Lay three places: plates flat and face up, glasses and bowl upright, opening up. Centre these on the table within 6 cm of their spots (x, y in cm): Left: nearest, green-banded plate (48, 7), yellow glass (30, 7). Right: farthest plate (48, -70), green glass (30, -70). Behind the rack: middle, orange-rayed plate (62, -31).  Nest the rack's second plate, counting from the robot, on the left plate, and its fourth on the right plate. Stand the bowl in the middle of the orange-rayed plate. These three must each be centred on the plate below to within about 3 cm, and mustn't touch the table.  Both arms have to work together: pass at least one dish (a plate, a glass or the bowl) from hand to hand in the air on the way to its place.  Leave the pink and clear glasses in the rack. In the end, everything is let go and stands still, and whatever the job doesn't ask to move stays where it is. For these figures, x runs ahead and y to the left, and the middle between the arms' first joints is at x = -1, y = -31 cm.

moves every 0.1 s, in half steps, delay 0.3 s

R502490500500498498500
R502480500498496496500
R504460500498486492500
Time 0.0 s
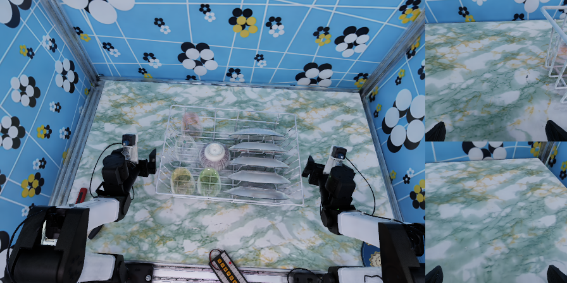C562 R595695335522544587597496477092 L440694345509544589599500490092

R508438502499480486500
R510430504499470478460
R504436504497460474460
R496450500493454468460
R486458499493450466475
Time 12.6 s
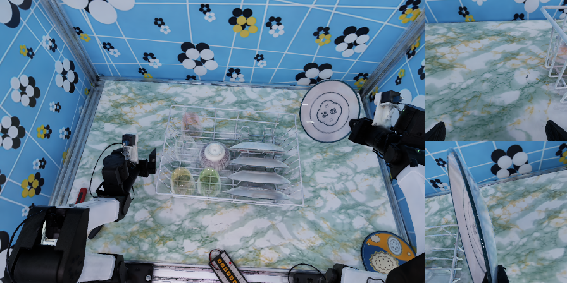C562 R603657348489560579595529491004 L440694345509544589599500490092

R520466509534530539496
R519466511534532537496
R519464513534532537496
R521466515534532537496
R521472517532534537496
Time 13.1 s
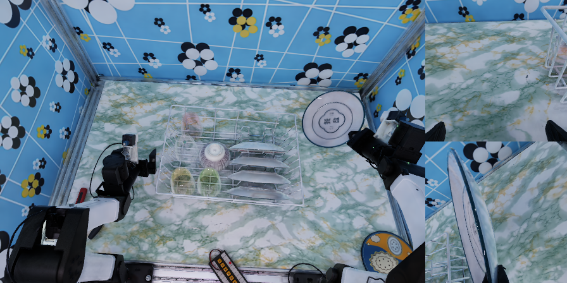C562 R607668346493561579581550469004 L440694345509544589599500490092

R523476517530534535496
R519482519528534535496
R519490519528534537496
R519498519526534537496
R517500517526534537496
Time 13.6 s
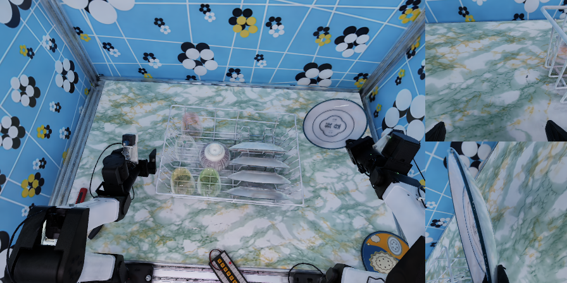C562 R608677343496560580552570451004 L440694345509544589599500490092

R515502519526534535496
R515498521527532531496
R515484525529524521496
R517476525531520515496
R515468527530514509496
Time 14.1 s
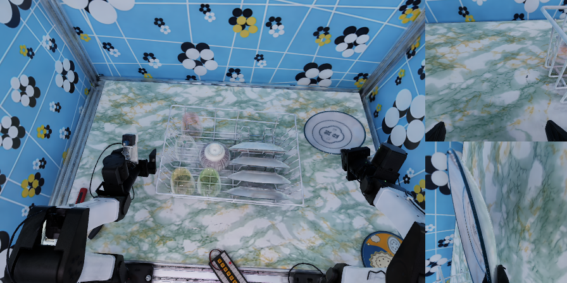C562 R609688341499562579522577440004 L440694345509544589599500490092

R515466527530512505496
R513466527530508501496
R513464525528508499496
R513458525528504495496
R511456528528502493496
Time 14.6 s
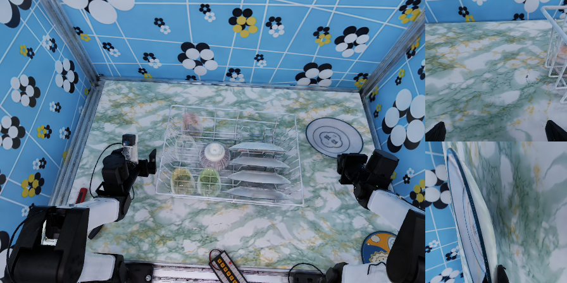C562 R610697340501562578499578438004 L440694345509544589599500490092

R511458528528502493496
R511464526528502493496
R509466522526500493496
R509460524526500493496
R509450526526498491496
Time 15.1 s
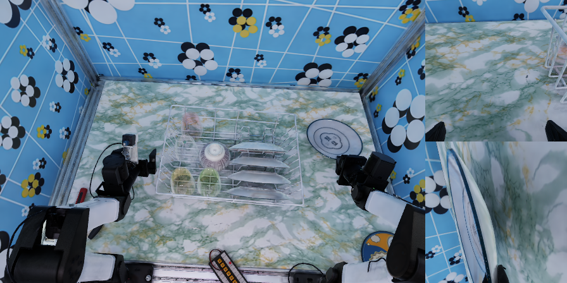C562 R610700340502562579494579439004 L440694345509544589599500490092

R509446528528498489496
R509446528528498489496
R509446528526496489496
R509448526526496489496
R509448526526496489496
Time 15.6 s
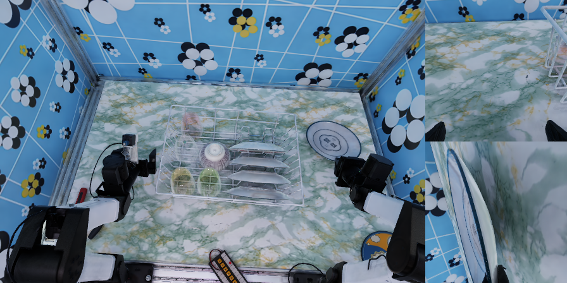C562 R610702340503562578491578438004 L440694345509544589599500490092

R509448526526496489496
R509448526526496489496
R509450526526496489496
R509448524526496489496
R507452524524496489496
R505454522522496489496
R505456520522496489496
R507456520522496489496
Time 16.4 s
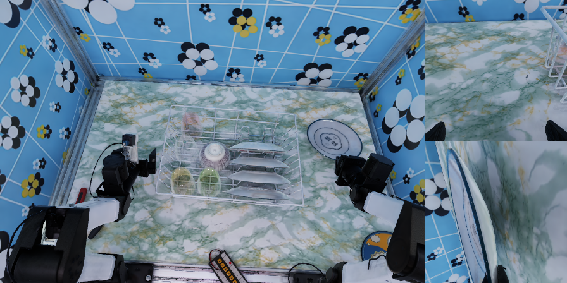C562 R611701340503560580492580440004 L440694345509544589599500490092

R507456520522496489496
R507456522522496489496
R507456522522496489496
R507454522522496489496
R507456520522496491496
R507456520520496491496
R507456520520496489496
R505456520520496489496
R507456520522496491496
R507456520522496491496
R507462524524496489496
R507466526527496487496
R511480530531496487496
R511488532533496485496
R511494532533496485496
R511488532535494484496
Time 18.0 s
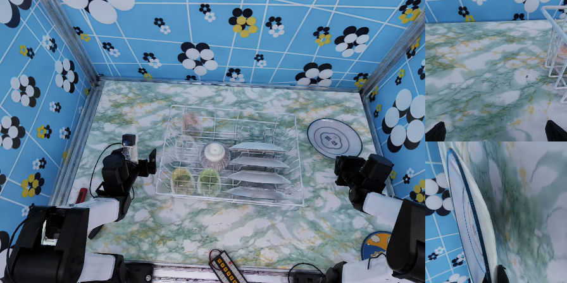C562 R611702341503559581492581441004 L440694345509544589599500490092

R509496520526496489496
R504502510516496491496
R500498504512496493496
R500504498504498496496
R498510492500498498496
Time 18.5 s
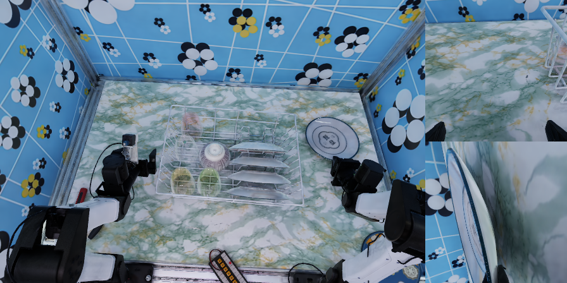C562 R612708344504552585495586448004 L440694345509544589599500490092

R498514490496500500496
R497518486
R497522484494500502496
R499520484494500502520
R499516484492500502520
R497512484492500502515
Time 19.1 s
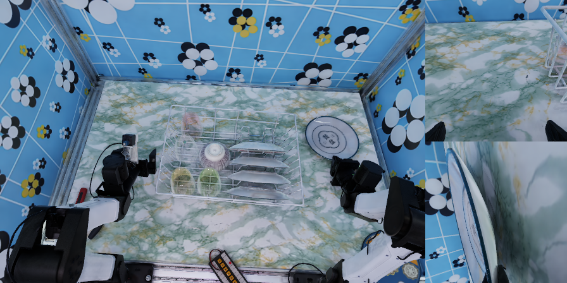C562 R612708344504550587496587450004 L440694345509544589599500490092

R495510484492500500500
R497508484492500500500
R499506484494500500500
R499504486494500500500
R499504486494500500500
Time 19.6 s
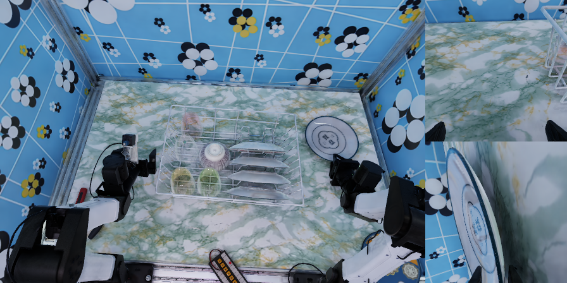C562 R612709344504550587496587450023 L440694345509544589599500490092

R499504486494500500500
R499504486494500500500
R497506486494500500500
R497506486494500500500
R499506486494500500500
R501506486494500500500
R499506486494500500500
R499506486
R497506486
R499506486
R497506486
R499506486
R497506486
R497506486
R497506486
R499506486
R499506486
R497506486
R497506486
R497506488
R497508488
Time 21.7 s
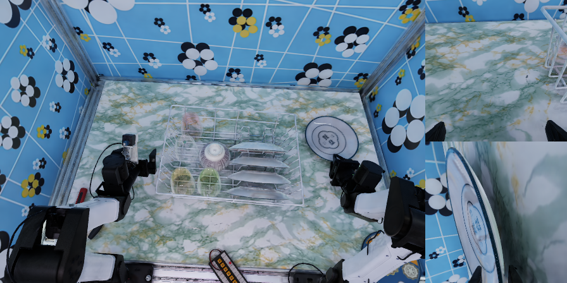C562 R611708344504550586496586450023 L440694345509544589599500490092

R497508488
R497506488
R497506488
R497504482
R497502478
R496498462
R496498450
R495488436
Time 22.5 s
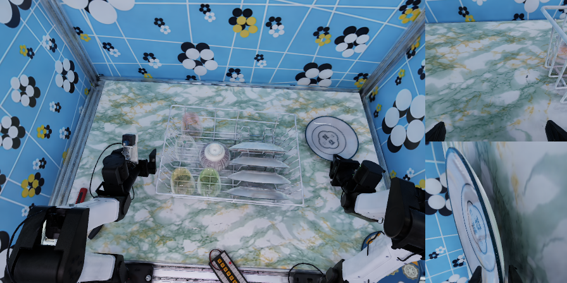C562 R611708344504550586495586450023 L440694345509544589599500490092

R495478432
R491458432494496496500
R489448434494494494500
R479448441491486486500
R472460445487482481500
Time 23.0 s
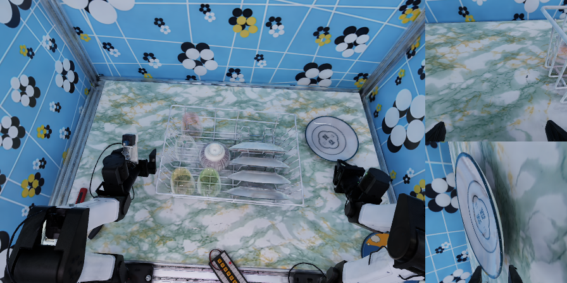C562 R611702336505549587495587451023 L440694345509544589599500490092

R462486454485474473500
R458502460485472467500
R457514470484468461500
R453516476488466456500
R455514480492466454505
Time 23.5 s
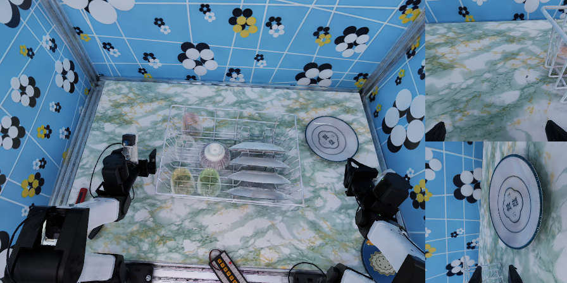C562 R609684329505543590510590457023 L440694345509544589599500490092

R459510482494468452505
R459508486496468450500
R461504488498468448500
R463506488498468448500
R467506487498470448500
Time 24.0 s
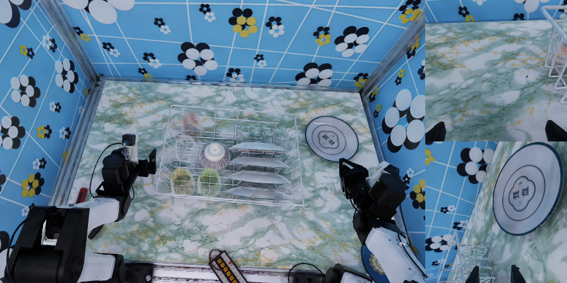C562 R601681327498542591541583462027 L440694345509544589599500490092

R465506488498470448500
R465504488498470448500
R466502490500470448500
R468498491500470448500
R468494493502468448500
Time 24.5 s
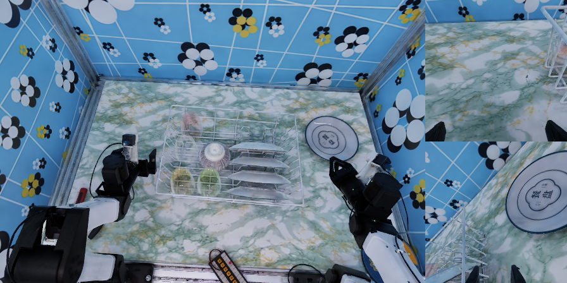C562 R593677327491540591571567478027 L440694345509544589599500490092

R468488495502468448500
R468482497506468448500
R466478498506468448500
R466482496506468448500
R468482495506468448500
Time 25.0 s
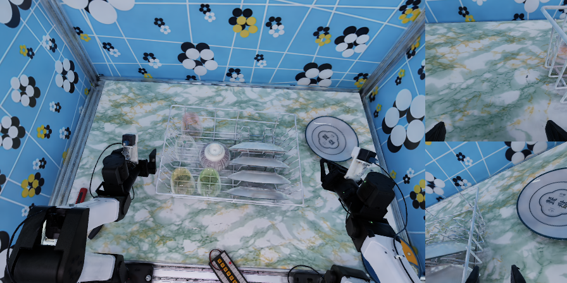C562 R585675326483541590590544497027 L440694345509544589599500490092

R468482495506470448500
R468484495506470448500
R468484495506470448500
R470486495506470448500
R470486495506470448500
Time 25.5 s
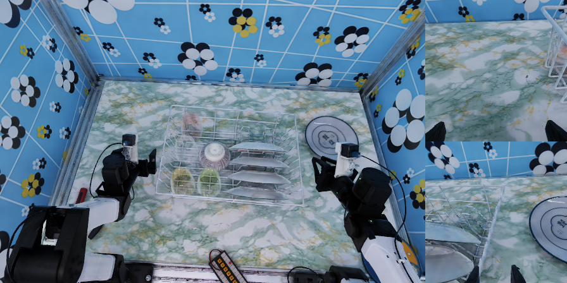C562 R577671326476541588597516519027 L440694345509544589599500490092

R470488493506468448500
R470488493506468448500
R470490493504470448500
R468492491504470448500
R470496491504470448500
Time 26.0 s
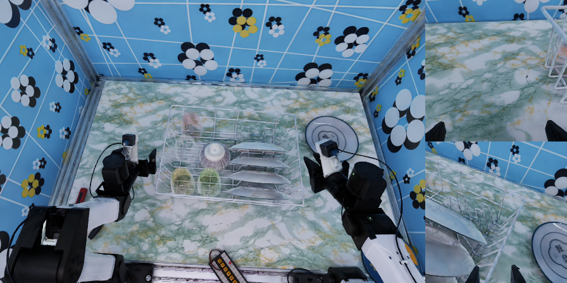C562 R571667325470544585592489538027 L440694345509544589599500490092

R472502491502472448500
R474506491500472446500
R472508491500472446500
R474508491502472446500
R472512493502472446500
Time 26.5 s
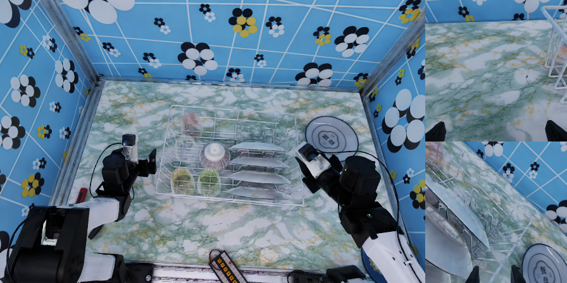C562 R562662324466548581572458555027 L440694345509544589599500490092

R474514497502472450500
R484514499498480460500
R492516502499486468500
R492516504499490474500
R490516506499490476500
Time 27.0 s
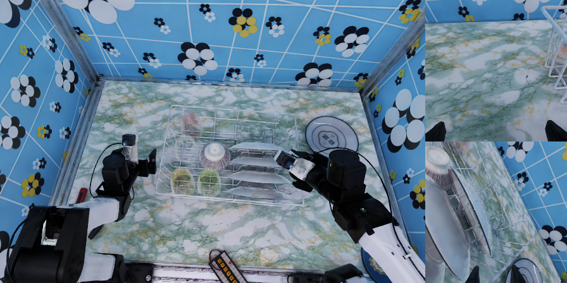C562 R555662323464554576547440565027 L440694345509544589599500490092

R488514507499490478500
R490512508499492482500
R492512508499494484500
R494512508497496488500
R496508506498498490500
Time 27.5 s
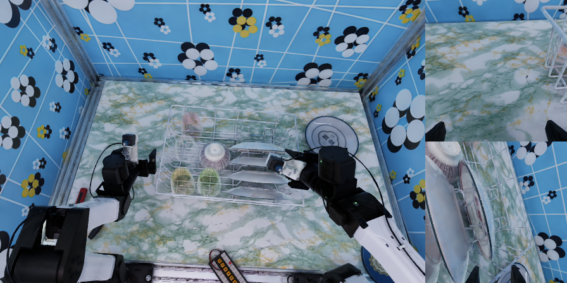C562 R552664324466558574530432567027 L440694345509544589599500490092

R500502506500500494500
hold
hold
hold
R500504504
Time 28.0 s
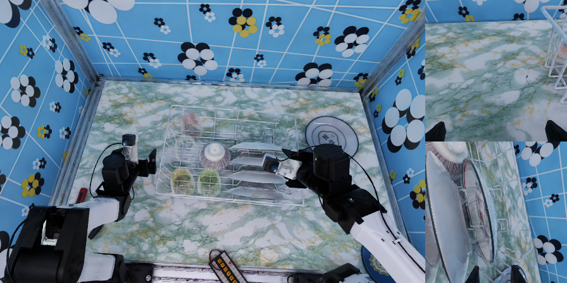C562 R551665325467560573525431568027 L440694345509544589599500490092

R498504506
R497510512
R495510518
R493512524500500500500
R491512530
R491510532
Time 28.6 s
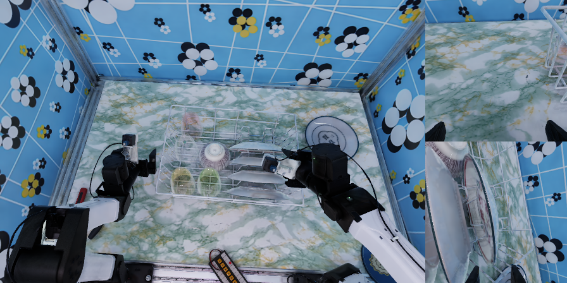C562 R551667326468561572524432569027 L440694345509544589599500490092

R492508534
R491506532
R489504532
R493498526
R495498524
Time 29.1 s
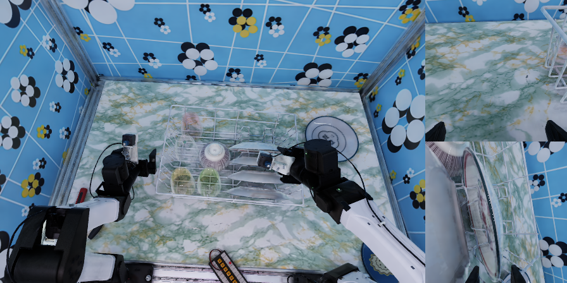C562 R549671330468563571523433570027 L440694345509544589599500490092

R495496522
R495500522
R495502524
R495502524
R497498520
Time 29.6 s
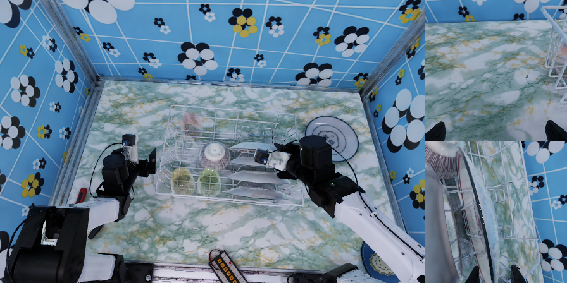C562 R548673334468562571524432570027 L440694345509544589599500490092

R499496516
R501496512
R501496512
R500496510
R500496508
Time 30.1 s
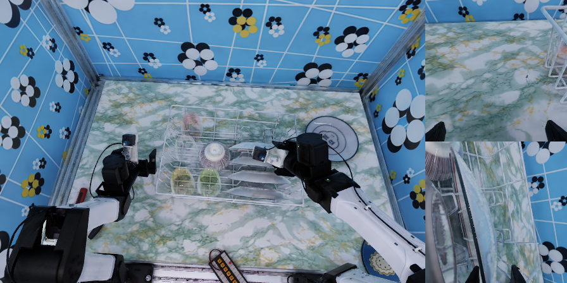C562 R547674336468562572524432569027 L440694345509544589599500490092

R502496506
R502498506
R502498506
R502498506
R502498506
R502498506
R500498506
R500498504
hold
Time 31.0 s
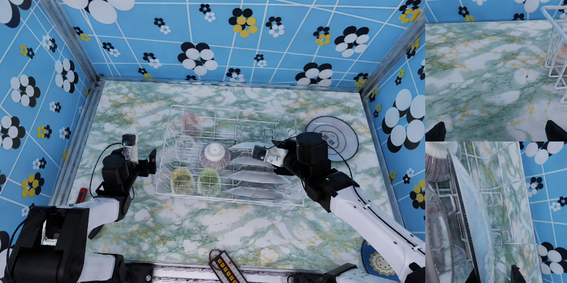C562 R546674337468562572524432569027 L440694345509544589599500490092

hold
hold
R500498500500500500472
R500500500500500500472
R500498500500500500490
hold
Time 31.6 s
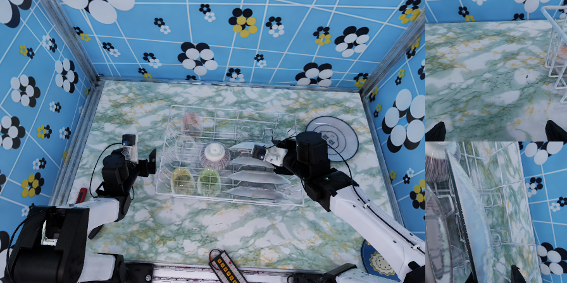C562 R546674337468561572524432569027 L440694345509544589599500490092

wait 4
R498498498
R498494498
R500482500
R500470500
R498448500
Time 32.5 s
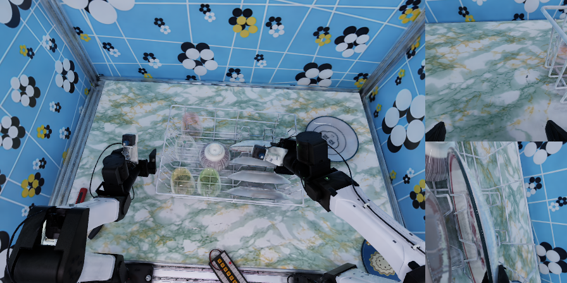C562 R547674338468561572523431569005 L440694345509544589599500490092

R496426500
R496404502
R496388500506498504496
R496406500508498506496
R496400500510498506496
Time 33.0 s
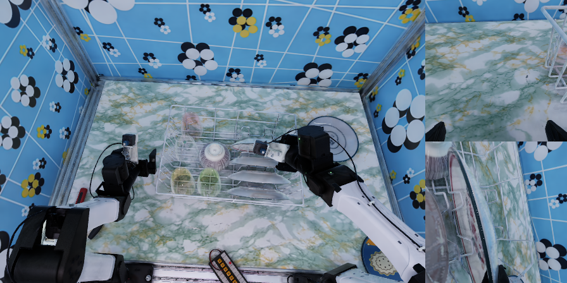C562 R548669338471565570523434571005 L440694345509544589599500490092

R496392498510498506496
R494390500512498507496
R500384502513502511496
R506386504509506516496
R504406502509504516496
